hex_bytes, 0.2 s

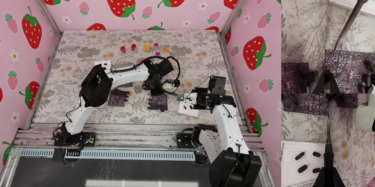R 245 751 371, -26 82 51, 8 -51 85, 15. L 94 800 423, 28 96 1, 2 1 -100, 9. Camera 832, -2 89 46, 100 2 0

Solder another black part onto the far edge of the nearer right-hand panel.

800800800800800800FFF80680782D7EA80A80EFFF
